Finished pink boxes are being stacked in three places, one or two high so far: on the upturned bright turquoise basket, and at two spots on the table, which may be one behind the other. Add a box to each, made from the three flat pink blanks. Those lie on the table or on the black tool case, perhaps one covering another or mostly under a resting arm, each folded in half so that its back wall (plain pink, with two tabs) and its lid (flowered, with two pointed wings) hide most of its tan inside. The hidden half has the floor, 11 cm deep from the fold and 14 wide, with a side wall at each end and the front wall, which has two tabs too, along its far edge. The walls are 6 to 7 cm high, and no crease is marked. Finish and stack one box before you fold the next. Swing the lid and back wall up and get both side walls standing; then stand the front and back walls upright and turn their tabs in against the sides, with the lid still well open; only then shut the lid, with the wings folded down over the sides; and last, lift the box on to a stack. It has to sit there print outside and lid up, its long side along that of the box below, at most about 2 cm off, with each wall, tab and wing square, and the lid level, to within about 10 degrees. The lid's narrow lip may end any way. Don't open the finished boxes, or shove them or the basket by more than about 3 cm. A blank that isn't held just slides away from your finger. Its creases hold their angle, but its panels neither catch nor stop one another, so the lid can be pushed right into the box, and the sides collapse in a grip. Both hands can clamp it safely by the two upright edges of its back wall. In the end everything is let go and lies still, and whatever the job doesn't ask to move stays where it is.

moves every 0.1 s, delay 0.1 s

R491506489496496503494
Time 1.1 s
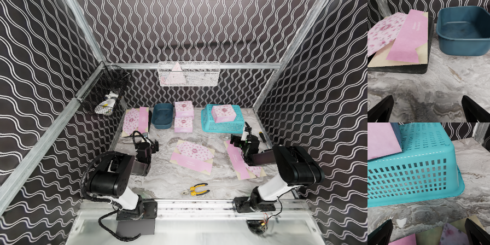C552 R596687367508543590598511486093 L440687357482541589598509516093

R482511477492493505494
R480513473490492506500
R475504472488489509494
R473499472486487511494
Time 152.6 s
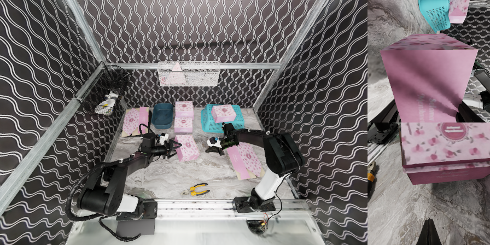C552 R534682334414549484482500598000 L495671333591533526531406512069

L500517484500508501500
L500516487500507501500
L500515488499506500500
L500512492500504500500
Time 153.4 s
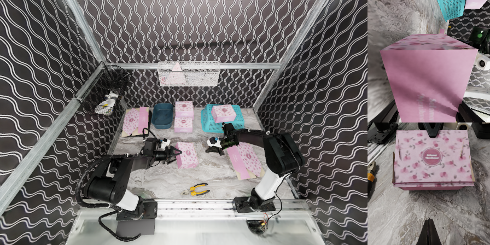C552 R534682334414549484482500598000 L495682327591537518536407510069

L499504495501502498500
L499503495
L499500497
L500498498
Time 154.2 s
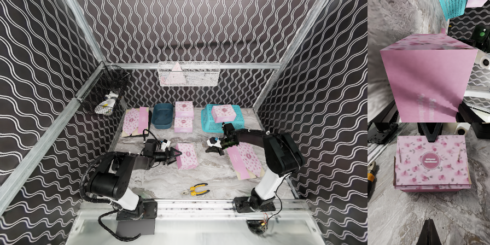C552 R534682334414549484482500598000 L495684327592536517535407509069

L500499498
L500500498
hold
hold
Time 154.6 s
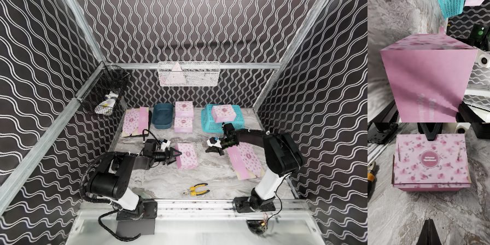C552 R534682334414549484482500598000 L495683327592535517534406508069

hold
hold
hold
hold
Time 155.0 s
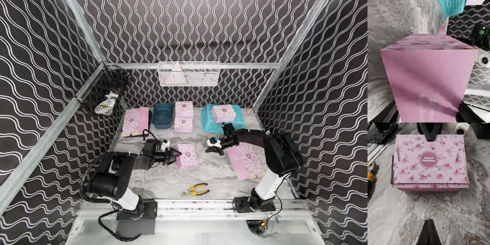C552 R534682334414549484482500598000 L495684326592535516534406509069

hold
L501498501501500500514
L501497501501500500508
L502499500500500502519
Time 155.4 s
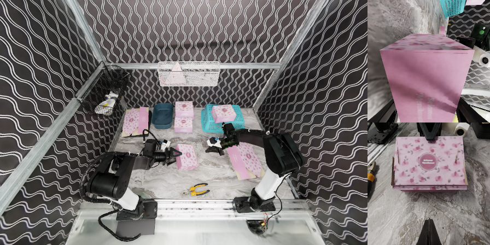C552 R534682334414549484482500598000 L495684326592535516534406509077

L502501500500500504513
L502509500499500509510
L500515503499499513500
L500515505500499516500
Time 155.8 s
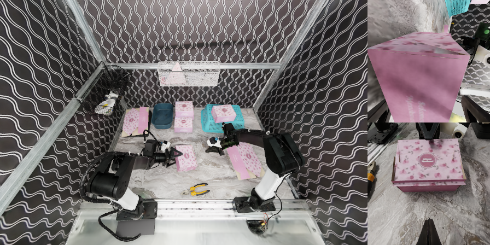C552 R534682334414549484482500598000 L495686325591540514538408512093

L499515505500499516500
L495510502500499514500
L490505500500499511500
L487501500501499508500
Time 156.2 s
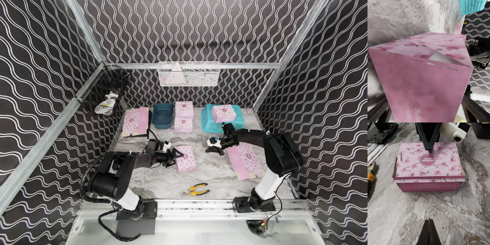C552 R534682334414549484482500598000 L494690325586549513548413513093

L487497502502499505500
L487496505502499504500
L489496505502499503500
L490494504503500502500
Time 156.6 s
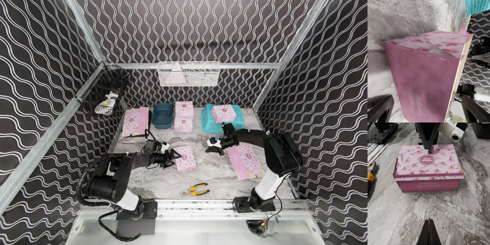C552 R534682334414549484482500598000 L491690324584553513551415514093

L491494503503500502500
L492494503
L496494503
L498493503
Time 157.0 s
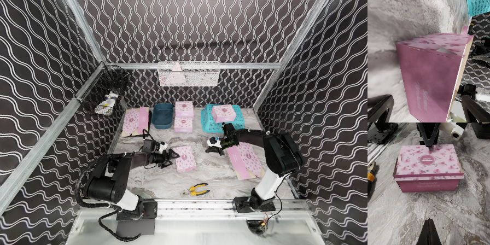C552 R534682334414549484482500598000 L488690324583554514552416513093

L500493503
L500493504
L500493505
L500493505
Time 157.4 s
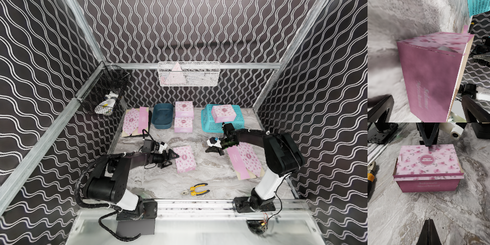C552 R534682334414549484482500598000 L487690324583554513553416513093

L500494504
L500496503
hold
hold
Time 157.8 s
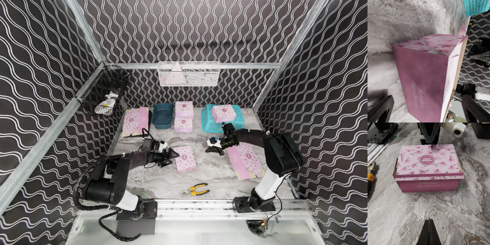C552 R534682334414549484482500598000 L488689325583554514553416511093

hold
hold
R485504502499500504500 L496493496500500500478
R471507503498499508500 L492484491500500500478
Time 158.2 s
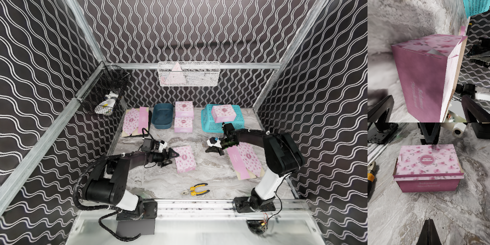C552 R534682334414549484482500598000 L488688325583554514553416512088

R469508503498499509500 L492483491500500500487
R464510497496498513500 L492485491498500506484
R462510495496498515500 L492491490495499512485
R470506496496499513500 L493497491494499511492
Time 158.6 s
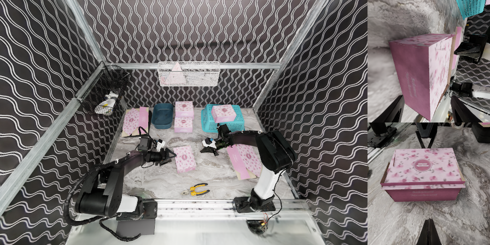C552 R526686335412543483481501598000 L485682324582555516554417510061

R478504493498499510500 L492495490493498515484
R485500492500500507500 L492494489492498518484
R490500491500500506500 L501493496493498515467
R493499491500499504500 L507495502495498511475
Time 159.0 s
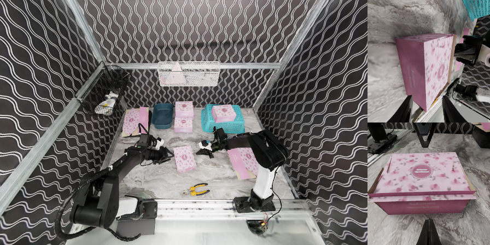C552 R519690333409537482481501598000 L483678323574565516564424513036

R496497495500499503500 L511502504494498507486
R498496496500499503500 L508506503494497505500
R498497495 L507510504494497503484
R498497495 L507513503495497502485
